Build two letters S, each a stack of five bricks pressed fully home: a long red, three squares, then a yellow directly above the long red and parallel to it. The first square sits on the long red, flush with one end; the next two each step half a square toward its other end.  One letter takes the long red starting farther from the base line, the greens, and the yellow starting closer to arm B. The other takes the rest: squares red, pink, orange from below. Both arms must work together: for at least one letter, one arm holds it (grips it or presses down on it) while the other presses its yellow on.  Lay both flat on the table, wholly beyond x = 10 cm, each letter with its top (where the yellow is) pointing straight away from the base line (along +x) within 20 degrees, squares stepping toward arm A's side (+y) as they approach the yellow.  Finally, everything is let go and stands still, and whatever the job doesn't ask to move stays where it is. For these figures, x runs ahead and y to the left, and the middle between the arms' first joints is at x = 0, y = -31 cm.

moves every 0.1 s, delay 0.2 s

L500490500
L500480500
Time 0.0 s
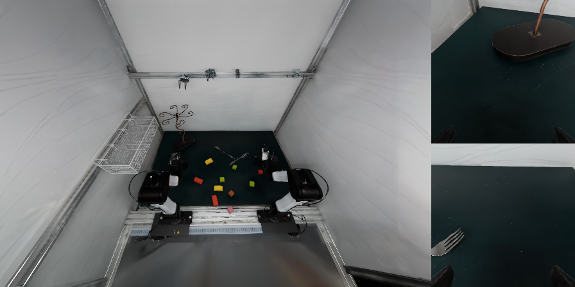C550 R589702387492544590600501508094 L427705378475546585596501528094

L503468498498498499500
L506459499498496498500
L511470493492492497500
L515488484485488495500
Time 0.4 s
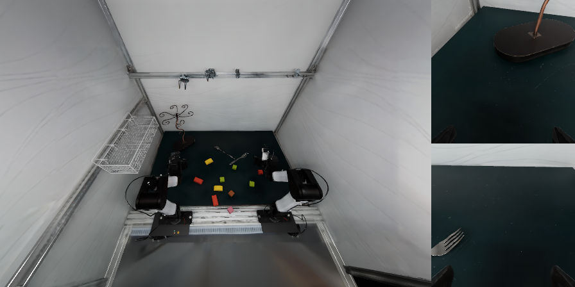C550 R589702387492544590600501508094 L428698378475547585596500528094

L517507474479483493500
L516513469477480492500
L514512466478478491500
L512511466478477491500
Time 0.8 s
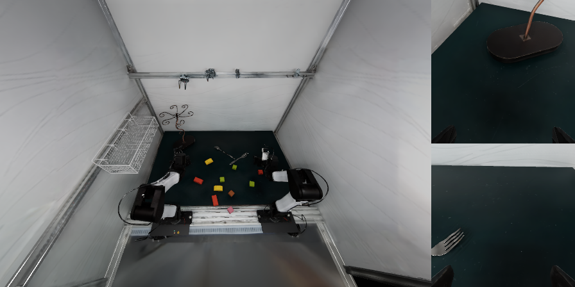C550 R589702387492544590600501508094 L437695375472560575593498535094

L512513465478476490460
L513514463477476490460
L514512462478477489478
L515510462479477489500
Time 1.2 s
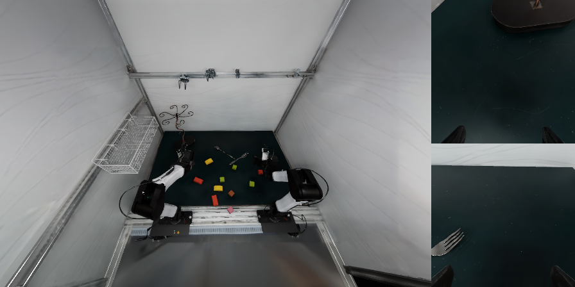C550 R589702387492544590600501508094 L444697370469574559587496549065

L518510462480478487500
L520510463480479486500
L521509463481479485500
L523508464482479485500
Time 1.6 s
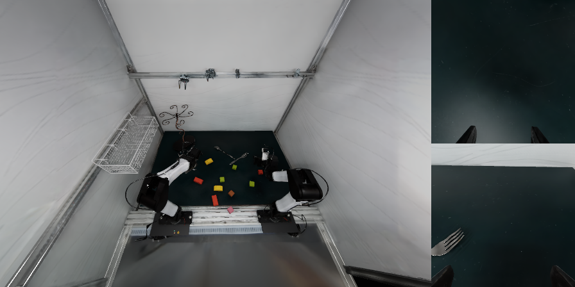C550 R589702387492544590600501508094 L450700363471587539575496566054

L524507464483480484500
L523506466484481484500
L516504473487485488500
L515502477488487490500
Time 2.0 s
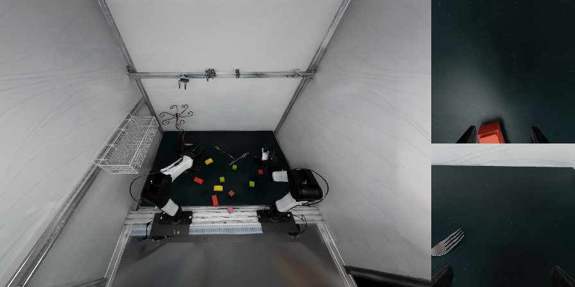C550 R589702387492544590600501508094 L458703355481596522562494578054

L514501480490489491500
L513500482491491492500
L510500483492492493500
L507499485493493495500
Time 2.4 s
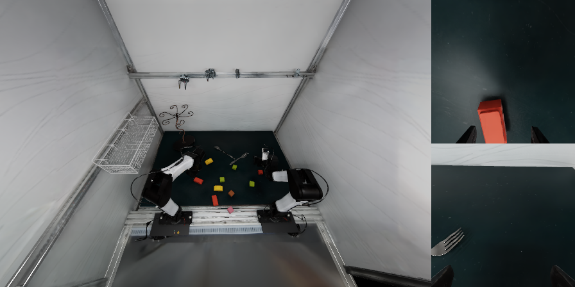C550 R589702387492544590600501508094 L463705350491599512551494586054

L506499485493494496500
L505500485493495497500
L505500485493495497500
L504500484493495497500
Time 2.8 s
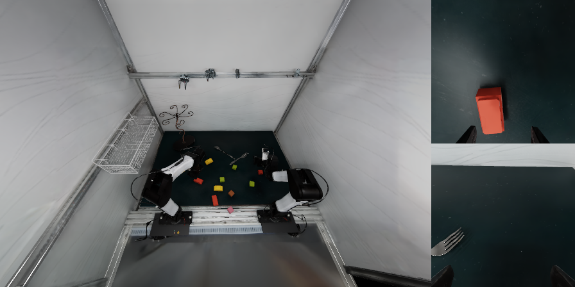C550 R589702387492544590600501508094 L466706348497600509546493589054

L501500486494496498500
L499500487494497500500
L497500488495498501500
L496500488495498501500
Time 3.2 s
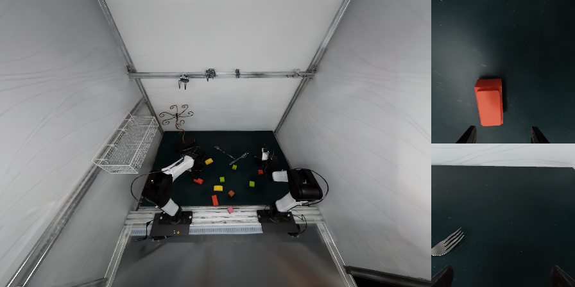C550 R589702387492544590600501508094 L468706347502600507542493590054

L496500488495499502500
L495500488495499502500
L495500490496499502500
L496500492497499502500
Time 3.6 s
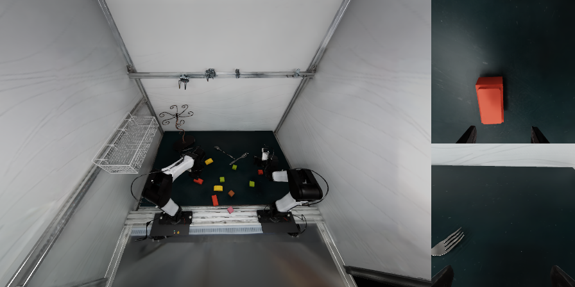C550 R589702387492544590600501508094 L468706346502600505541495591054

L498500495
L499500497
hold
hold
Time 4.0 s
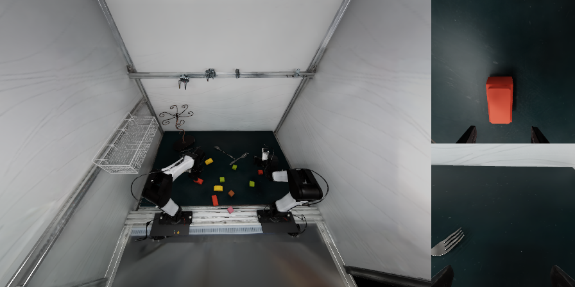C550 R589702387492544590600501508094 L467706344501600502541498591054

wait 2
L501506500
L503512498501499499500
L505521499
L507525502503498499500
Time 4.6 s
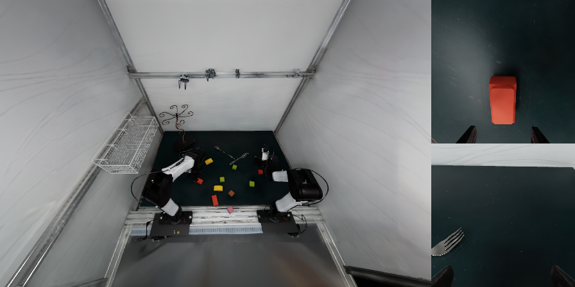C550 R589702387492544590600501508094 L467707343500600501541499591054

L507525506504498498500
L506525508503498498500
L504521509502499499500
L504516510
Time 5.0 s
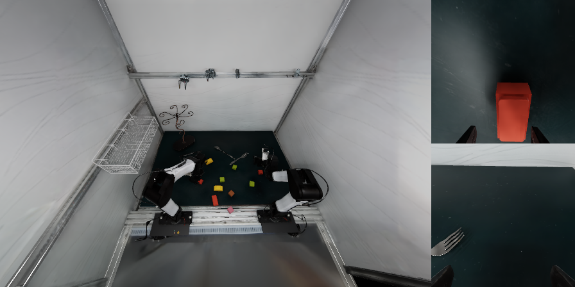C550 R589702387492544590600501508094 L468715340500600501540499592054

L504510508
L503507507
L502505505
L501505504
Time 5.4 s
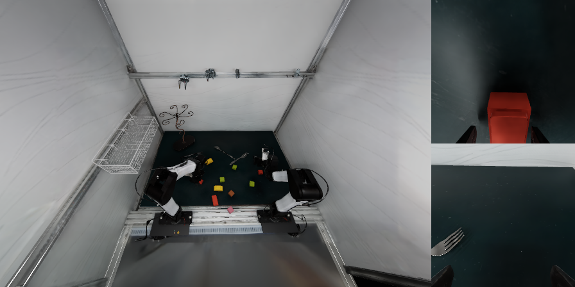C550 R589702387492544590600501508094 L468717342501600502539498592054

L501505503
L501505503
L501504502
L500502502
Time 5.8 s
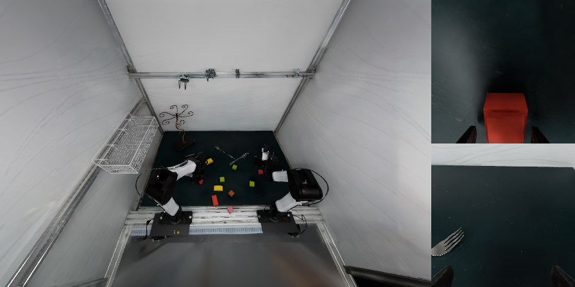C550 R589702387492544590600501508094 L469718342501600503539497592054

L500501502501500500460
L500500501501500500460
L500500500500500500465
L499500500500500500469
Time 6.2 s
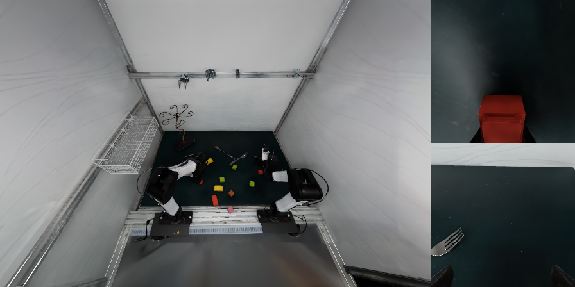C550 R589702387492544590600501508094 L469719343501600503539497592031

L499500500500500500469
L500500499500500500469
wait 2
L500490500
L500480500
L502466500500501500490
L505452503
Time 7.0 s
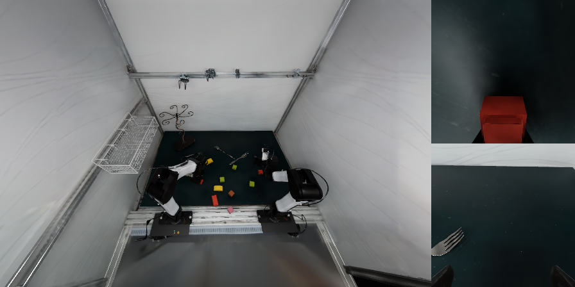C550 R589702387492544590600501508094 L469719342500600502539498592031

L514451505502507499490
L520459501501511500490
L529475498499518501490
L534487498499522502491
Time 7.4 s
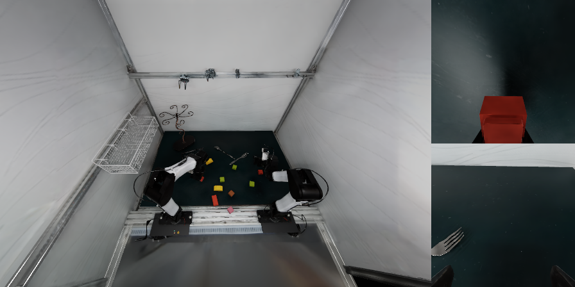C550 R589702387492544590600501508094 L473707345502600504543495590008

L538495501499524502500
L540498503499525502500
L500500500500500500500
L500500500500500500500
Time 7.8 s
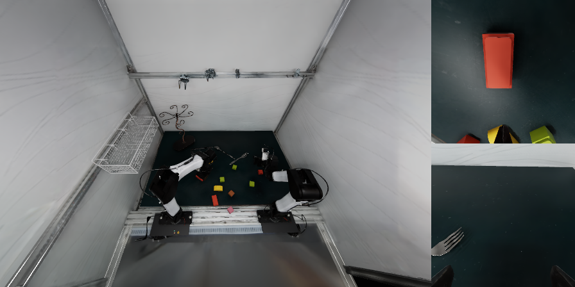C550 R589702387492544590600501508094 L486705344501600502562497578000

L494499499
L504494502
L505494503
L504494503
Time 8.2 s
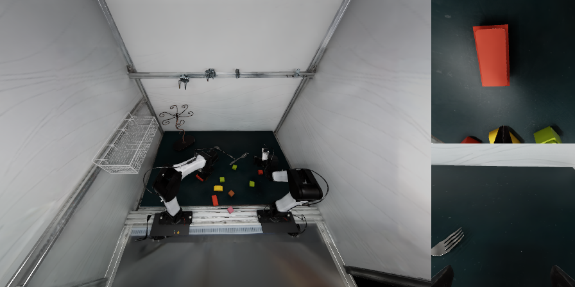C550 R589702387492544590600501508094 L485707343500600501562499578000

L504494503
L496494507502499498500
L488495511502498498500
L483496513502498498540
L480496514503497498540
L482496511503499498539
L486497507502500498515
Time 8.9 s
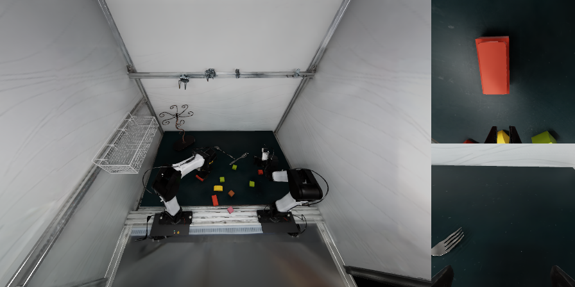C550 R589702387492544590600501508094 L481707347501600501559498580038

L488497505502500499508
L489498504
L489498503
L488498503502500499500
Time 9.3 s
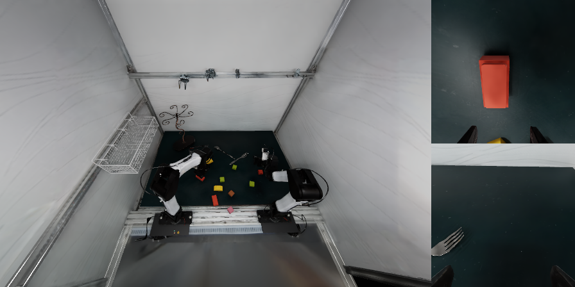C550 R589702387492544590600501508094 L478706349501600502558497581052

L489497504
L490497503502500498500
L493497503
L496497501
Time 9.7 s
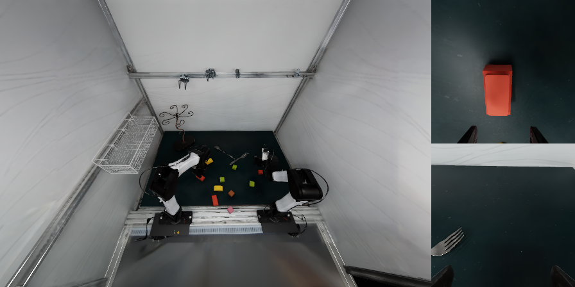C550 R589702387492544590600501508094 L475707350501600503557497582052

L498497500
L498497499
L498497499
L498497499
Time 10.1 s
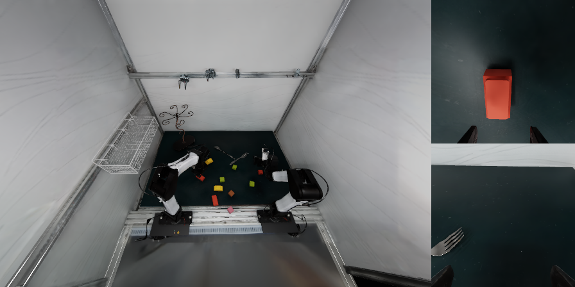C550 R589702387492544590600501508094 L474707351501600503557497582052

L499497499
hold
hold
hold
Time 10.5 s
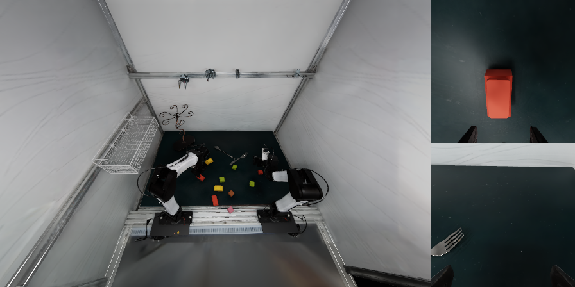C550 R589702387492544590600501508094 L474706350502600504558495582052

hold
hold
L498507500499499501500
L497514500
L496523499
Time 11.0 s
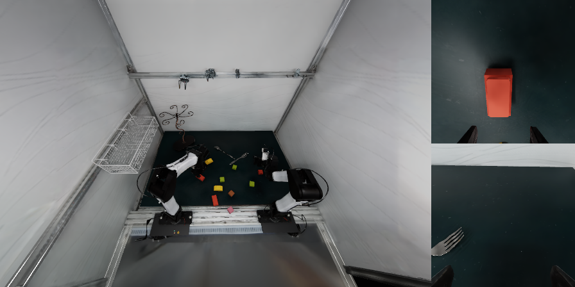C550 R589702387492544590600501508094 L474706350503600504558495581052

L496530500498499502500
L498531501
L499530503
L500524503
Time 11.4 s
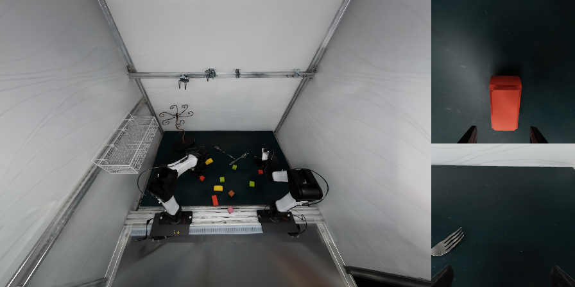C550 R589702387492544590600501508094 L472711349502600503557496582052

L500518504
L500512504
L500510502
L499509500
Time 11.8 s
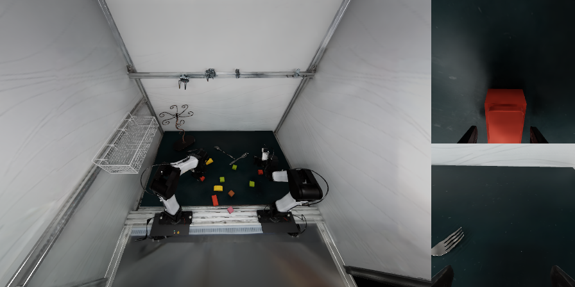C550 R589702387492544590600501508094 L472717350503600504557495582052

L498509499497500502500
L498509498497500502500
L498509498497500502500
L499506499
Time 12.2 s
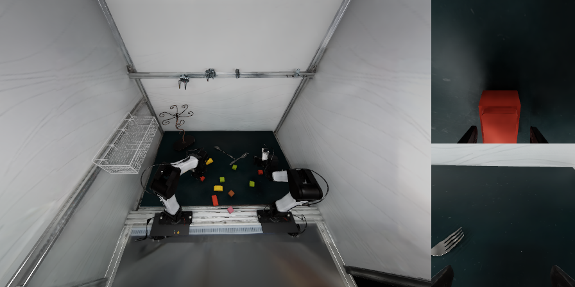C550 R589702387492544590600501508094 L473717350503600504557495582052

L499503499
L499501500500500501460
L500500500500500500460
L500500500500500500465
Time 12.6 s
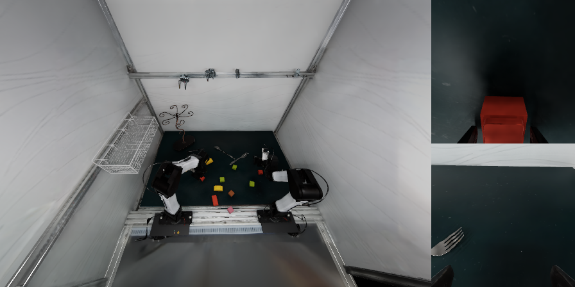C550 R589702387492544590600501508094 L472719350502600502557497582043

L499500499499500501469
L499500499499500501469
L499500499499500501469
hold
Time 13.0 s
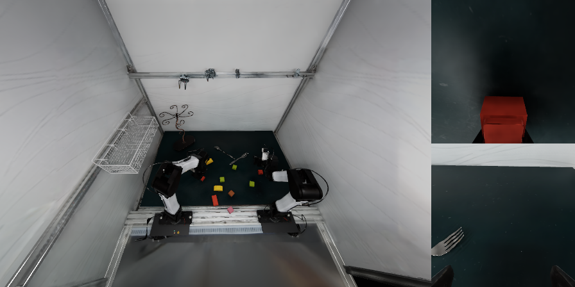C550 R589702387492544590600501508094 L472719350502600503557497582031

hold
L499490499
L499480499
L502465500500501500490
L507453503502502499490
L519454503503508498490
L528459501504513498490
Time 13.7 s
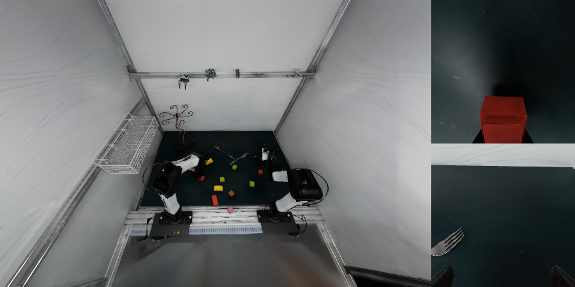C550 R589702387492544590600501508094 L472714350500600499557501582031

L538474498503518499490
L542485497502521499490
L534493499501517499490
L535498500500517500490
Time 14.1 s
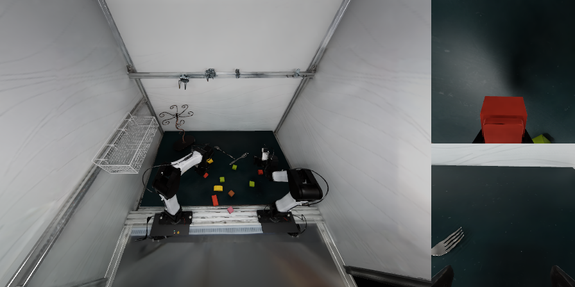C550 R589702387492544590600501508094 L481705351501600502567498574031

L539497501501519499490
L536495504502517498490
L539495502502519498490
L541495502502520498490
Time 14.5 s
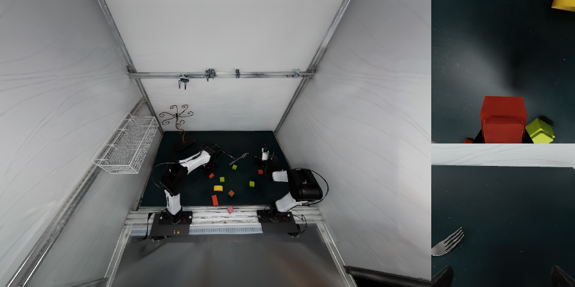C550 R589702387492544590600501508094 L493705350500600500580500560031

L536496503502517498490
L539497502502518498490
L540496501501520498490
L536495502502518498490
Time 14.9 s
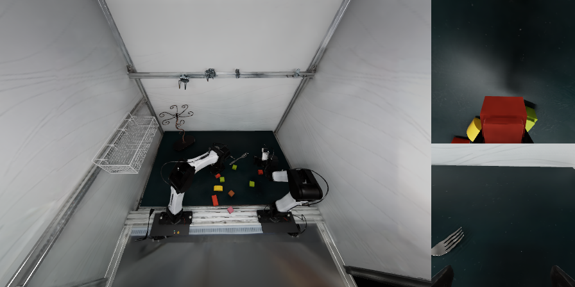C550 R589702387492544590600501508094 L505706350501600501590499544031

L539496501502519498490
L540496499501520498490
L536496501501518498490
L538499500501519498490
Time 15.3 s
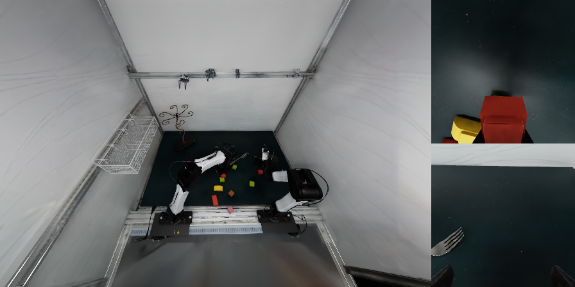C550 R589702387492544590600501508094 L517706350501600501596499527031

L539500498500520499490
L536500499501518498490
L535505498501518498490
L529507496500517499490
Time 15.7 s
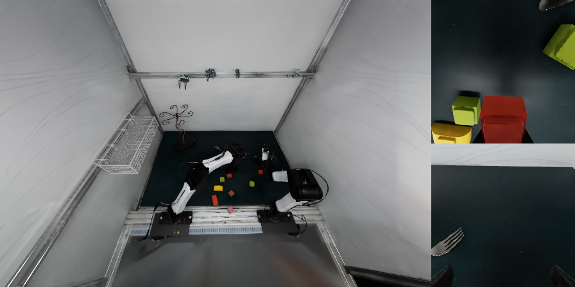C550 R589702387492544590600501508094 L530707351502600501600498509031

L529508499500515499490
L521504499500511498490
L514505498500508498490
L511505498501506498490
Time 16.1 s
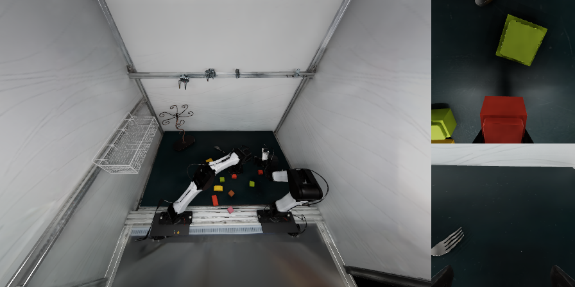C550 R589702387492544590600501508094 L539712350502600500600498492031

L513507499501505497490
L514509500501505497490
L515507501501504497490
L515505501502503496490
